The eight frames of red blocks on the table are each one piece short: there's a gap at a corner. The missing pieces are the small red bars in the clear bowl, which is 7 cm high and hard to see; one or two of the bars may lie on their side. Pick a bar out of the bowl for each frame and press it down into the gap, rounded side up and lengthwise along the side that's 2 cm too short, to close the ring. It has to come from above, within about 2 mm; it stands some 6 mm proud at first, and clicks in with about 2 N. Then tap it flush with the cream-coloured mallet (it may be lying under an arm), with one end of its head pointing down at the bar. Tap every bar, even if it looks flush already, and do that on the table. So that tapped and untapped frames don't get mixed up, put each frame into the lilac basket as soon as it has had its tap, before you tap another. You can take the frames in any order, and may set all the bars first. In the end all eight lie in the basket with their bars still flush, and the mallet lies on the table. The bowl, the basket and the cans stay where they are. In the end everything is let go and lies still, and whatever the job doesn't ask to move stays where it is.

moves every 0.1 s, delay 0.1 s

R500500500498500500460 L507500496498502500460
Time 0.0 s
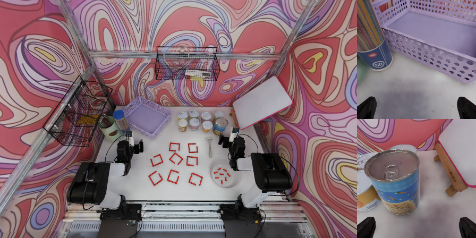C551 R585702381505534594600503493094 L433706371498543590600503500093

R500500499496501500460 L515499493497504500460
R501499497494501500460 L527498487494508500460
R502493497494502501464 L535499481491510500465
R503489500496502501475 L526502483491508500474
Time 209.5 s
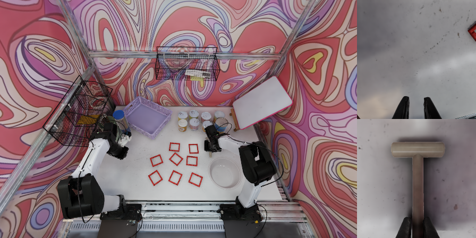C551 R556722367502595531600500495012 L426697340506599515594499465019

R499500500500500500489
R499500500500500500489
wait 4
R500496500 L507498502500500500515
R500491500500499501490 L514497504500500500515
R499485499500497502490 L522496506498497499508
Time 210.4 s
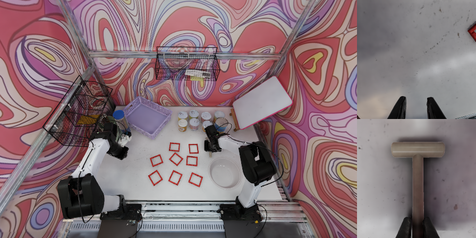C551 R556722367502595531600500495012 L427697340507599515593499465029

R497479498500496503490 L527494508496495498500
R495472497500494505490 L532493510492489494500
R494464498501492507490 L537493509488485492500
R494467501502494506490 L528495505489486493500
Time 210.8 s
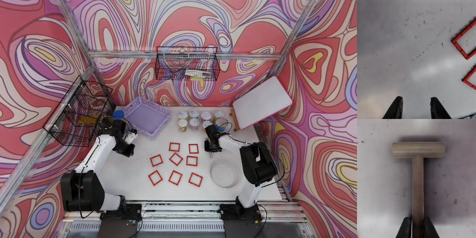C551 R556720365500596529600501498012 L436695343509599512594495467033

R491466499503493507490 L531495502488486491500
R488467495502491507490 L535494501488486490500
R488467494501491507490 L536493503488487490500
R485464494502491507490 L542493504489488489500
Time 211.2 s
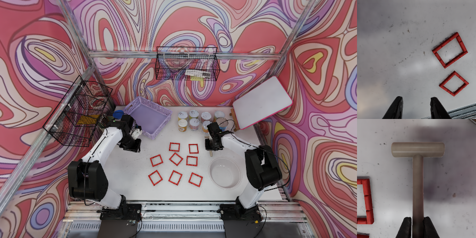C551 R554714365494595529600506503012 L445693347516599504597486479033

R483464494502490508490 L543493503488487489500
R482465492501490508490 L544493503488488489500
R481465491501490508490 L546493504488488488500
R479466489501489509490 L547493504488488488500
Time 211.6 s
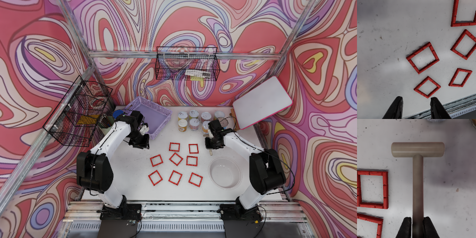C551 R552707363487595528599511509012 L458691350525597498596475489033

R477466487501489509490 L547492505488488488500
R477467487500489509490 L548492505489488488500
R476468487500489509490 L548492505489489487500
R477469487501489509490 L547493505489489487500
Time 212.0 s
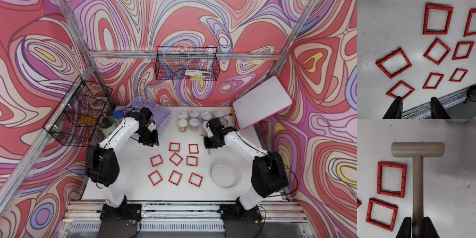C551 R547701361479594526597517517012 L472689353536593493593464501033

R477471486500489509490 L548492508490489487500
R477470486501489509490 L549492510492489486500
R476470487501489509490 L550492511493490486500
R477471487501488509490 L551492512494490485500
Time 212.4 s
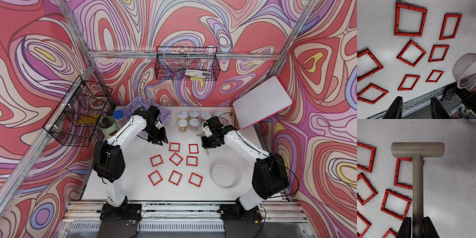C551 R541697358472593522594523524012 L486687355547588490588454513033

R479472487500488510490 L551491514494490484500
R480474488500489510490 L550491514494490484500
R482476488500489510490 L549491514495490483500
R483477489500489509490 L547491514497491483500
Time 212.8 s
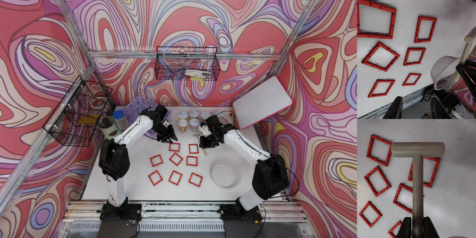C551 R537693355465592518591529531012 L500686358559580491580444523033

R484478490500489509490 L542492512497492484500
R486480492501490508490 L533495510497494487500
R488483492500491507490 L527500507497495489500
R490485493500492507490 L523502506497496491500
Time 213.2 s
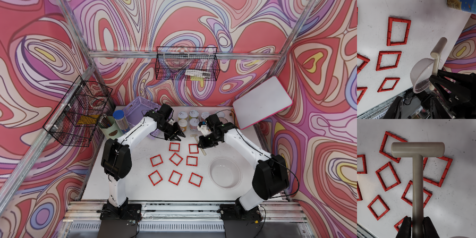C551 R534691354459590514587534537012 L510682361570572495570434529033

R490486494500493506490 L521503505498497492500
R491487495500493506490 L520501505499498493500
R492488496500494506490 L517502504499498494500
R493489496500494506490 L516503503499499494500
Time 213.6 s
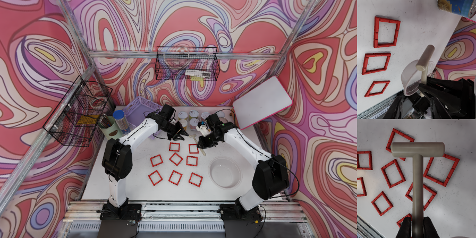C551 R533690353456589511584536540012 L515682363574567497564430533033

R493490496499494505490 L515504502498499494500
R492490496499494505490 L515503502499499495500
R493490497499495505490 L513504502499500496500
R494491497500496504490 L511504501499500497500
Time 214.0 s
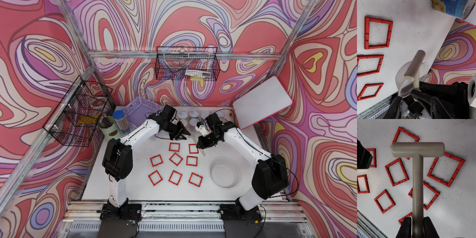C551 R532689352454588509582538543012 L518681363577564499561428534033

R495491498500497504490 L508505500499501497500
R496491498500498504490 L506506500
R496491498500498504490 L505506499
R496492499500498503490 L505506499
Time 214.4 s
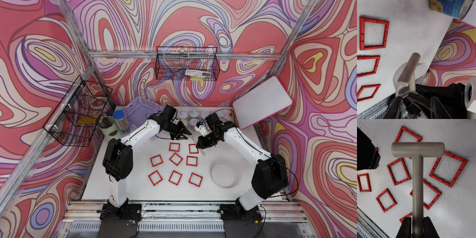C551 R531688352453588508581540544012 L519681364578563500559427534033

R498494499 L504505499
R499496500 L503504499
L502501499
hold
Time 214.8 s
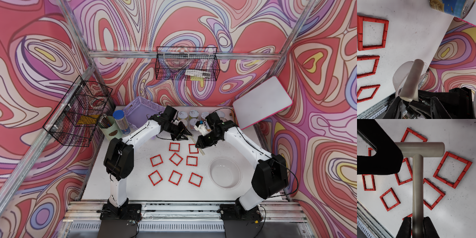C551 R530687351451587507579541545012 L520683364578562498559427534033

hold
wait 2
L506506499
L512511498
L515515498
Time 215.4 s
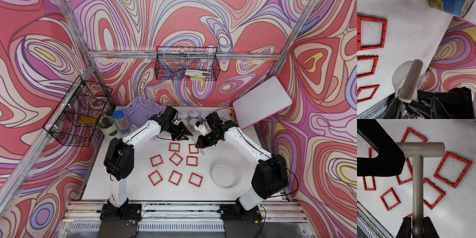C551 R530687351450587507579542545012 L521683363579562498559426534033

L516517499
L512513502
L508510504501497501500
L504505506502497501489
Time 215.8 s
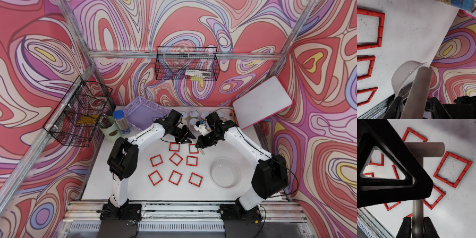C551 R530687351450587507579542545012 L526688361579561495559427534033

L501503506502497502489
L499502506502498502494
L499502505
L499502505
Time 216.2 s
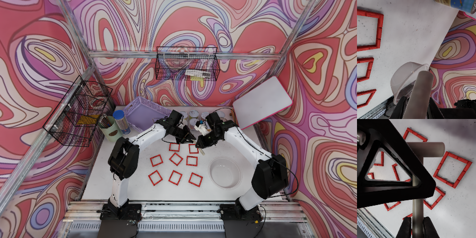C551 R530687351450587507579542545012 L527688361579561496559427535023

L499501505
L499500504502499501477
L500499503501499500477
L498500502501499501486
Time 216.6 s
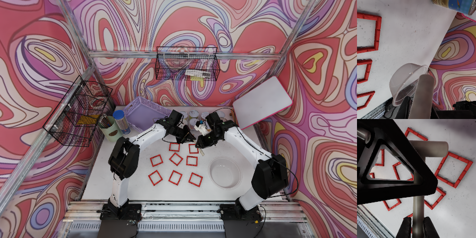C551 R530687351450586507579542544012 L528688362580560497558426534014

L497503500500499502488
L497503499500499502488
L497503500500499502488
L497503500
L497503500
R501501499501499499523 L497503500
R501501500501499499523 L497503499
R501501499501500500517 L498502499
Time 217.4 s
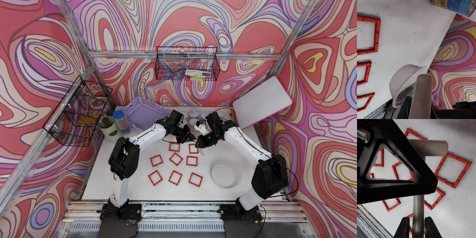C551 R531687352451587507579541545024 L527689363578562499559427534013

L502496498
L504492499500502496490
L504492499500502496490
R507487497 L505492499500502496490
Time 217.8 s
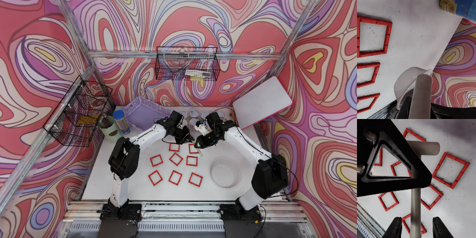C551 R531687352451587508579540546033 L526691362576565499561429536012

R514474496 L505492499501502496490
R513474496 L504493500501502497490
R504477498495499506500 L497493502505501491490
R494487497489497511500 L491494502509501485490
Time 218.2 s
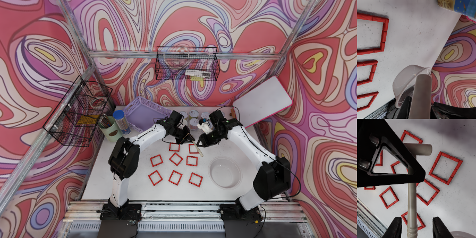C551 R534682352451587509580540545033 L527690362578563498559428535012

R489493499484496515500 L485494502512500480490
R486500500481495517500 L484485507515499477490
R483503499480494518500 L488475511518499473490
R481501499481494519500 L490471511520500472490
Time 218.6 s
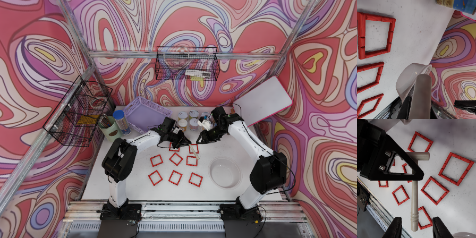C551 R532680353441581499574554541033 L521695360586551501548418532012

R479500499483494520500 L491472510520500473490
R480499499484494519500 L491472509518500475490
R483499499486495516500 L493472508516500478490
R485498499488496514500 L495474507514500482490
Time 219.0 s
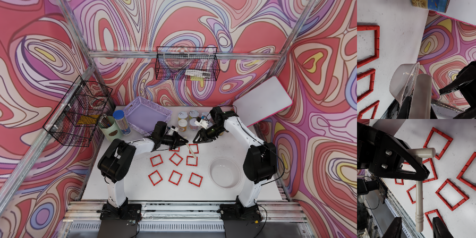C551 R527682355430570485562570535033 L517693361595530507528406520012

R487498499490497512500 L495480506512500485490
R488499499490498511500 L494488505509500487490
R488500500490498511500 L493495505507499489490
R488501500490498511500 L492499504506499489490
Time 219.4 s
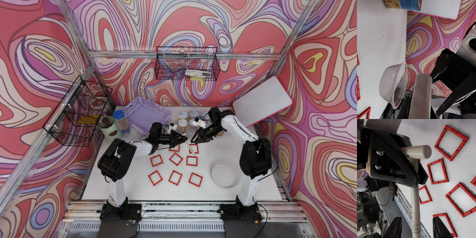C551 R524682355425562478555577532033 L516687362599515509514401509012

R491500500492498509500 L494498503504499492490
R494499499494499507500 L496496503503499494490
R496497499495499505500 L497496503502499497490
R496497499495500504500 L497499503
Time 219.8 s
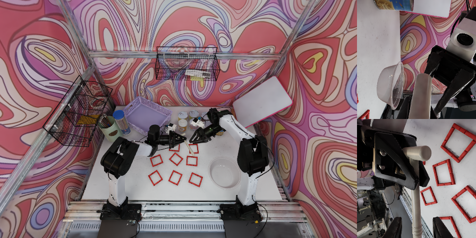C551 R522683355422557474550581529033 L515687362599507509507400505012

R497498499495500503500 L497502504
R497499499495500503500 L497503504
R498500499496500502500 L497503504
R499501499497500502500 L498504503
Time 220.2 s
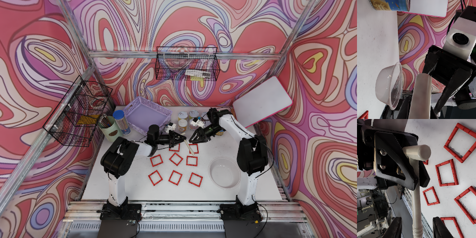C551 R522682355421555473548583527033 L514686363599506509506400504012

L499504502
L500503501
hold
hold
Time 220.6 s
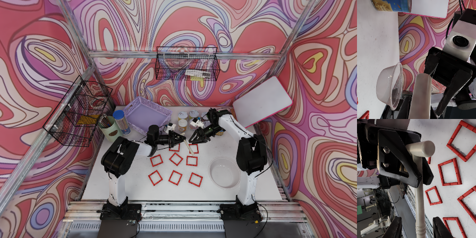C551 R521682355420553472547584526033 L514687363599506509506400505012

hold
R494506499
R486510496
R481515493
R479516491
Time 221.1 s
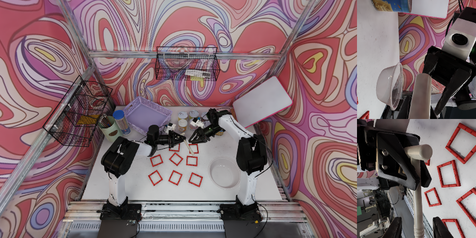C551 R520684355420553472547584526033 L514687363599506509506400505012

R480511492
R484505496
R490500499503501500489
R494497499503501500489
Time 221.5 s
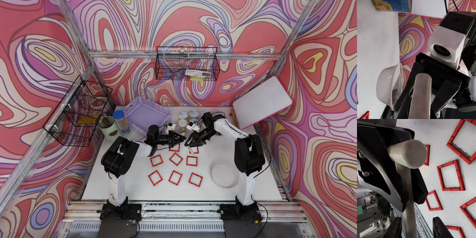C551 R515689353421553471548585524031 L514687363599506509506400505012

R496496498502501500494
R498497497
R498497497
R498497496
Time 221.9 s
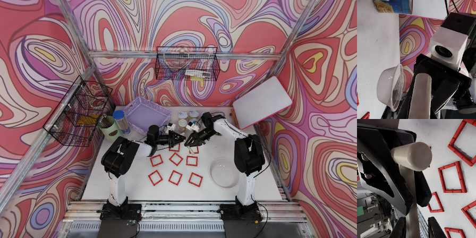C551 R515689353420553471547585524023 L514687363599506511506400505012

R499497497502500499477
R499496498502500499477
R502500500501501498488 L500497499
R502501500500501498488
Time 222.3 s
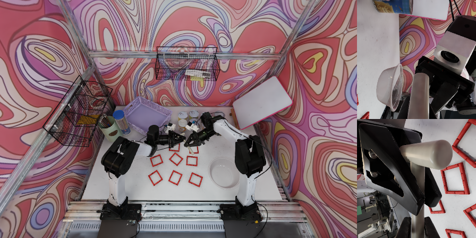C551 R514688352420552472546585526013 L514687363599506510506400506012

R502501500499501498488
R502501500
R502501501
R502500501 L500499500501500500523
L500499500501500500523
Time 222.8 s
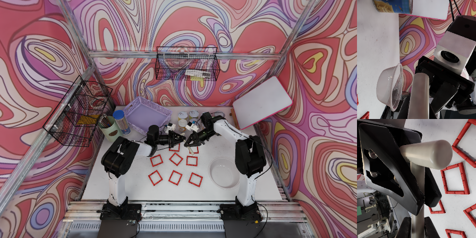C551 R514688352420553472547585526013 L514687363599506510506400505013

L500499500501500500518
R499498500
R498496500501499503490
R498496500502499503490
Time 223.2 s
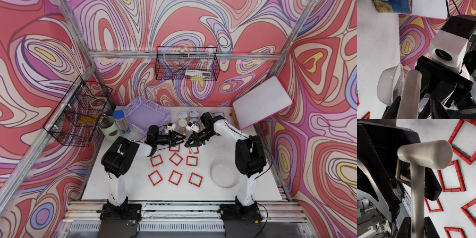C551 R515689352421555472550583524013 L514687363599506510506400504033

R498496500502499503490 L489498499
R498497500502499503490 L478498498
R498497500501499503490 L474498498497496505500
R498498500 L476496498495493510500
R498499499502498499490 L482495499494491515500
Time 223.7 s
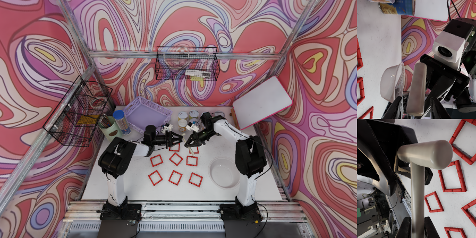C551 R514688352421555472549584525013 L508687363599509512508401506033

R498500499503497496490 L484500501492489519500
R496501500506495491490 L480510506489487523500
R494503500508494486490 L476513509489485525500
R490508497510492482490 L470513510490485526500
